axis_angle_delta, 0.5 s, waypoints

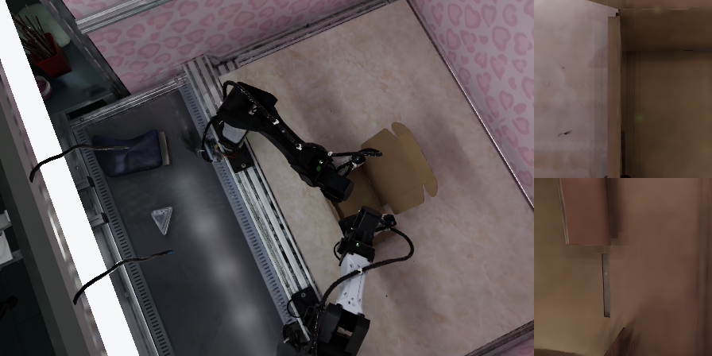R 226 -100 33, 31 28 -91, -1 -95 -30, 0. L 254 65 42, 55 3 -84, 2 -100 -3, 5. Camera -79 -133 1386, 9 20 -98, 91 -42 0

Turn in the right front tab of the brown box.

right position: 0.2 0.7 0.6; rotation: 0.92 -0.31 0.23 1.8
left position: 0.0 0.0 0.0; rotation: 0.35 -0.72 0.60 0.1; gripper: 0.0
